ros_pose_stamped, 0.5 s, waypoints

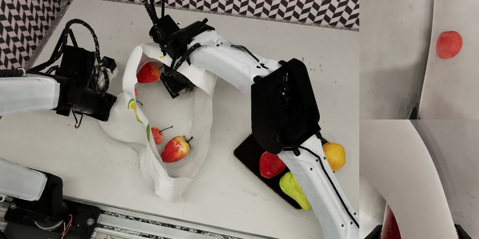R 398 85 25, 33 4 -94, 64 -74 19, 64. L 289 274 24, 48 -11 -87, -22 -98 0, 2. Camera -129 -12 690, 53 11 -84, 20 -98 -1
right_pose: {position: {x: 0.3976, y: 0.0845, z: 0.0248}, orientation: {x: 0.919, y: 0.358, z: 0.161, w: 0.042}}
right_gripper: {position: 0.0638}
left_pose: {position: {x: 0.2893, y: 0.2741, z: 0.0239}, orientation: {x: 0.961, y: -0.106, z: 0.253, w: 0.029}}
left_gripper: {position: 0.0022}

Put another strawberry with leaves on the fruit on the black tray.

right_pose: {position: {x: 0.3968, y: 0.0885, z: 0.0242}, orientation: {x: 0.917, y: 0.364, z: 0.163, w: 0.032}}
right_gripper: {position: 0.0441}
left_pose: {position: {x: 0.2894, y: 0.2740, z: 0.0238}, orientation: {x: 0.961, y: -0.106, z: 0.253, w: 0.029}}
left_gripper: {position: 0.0000}
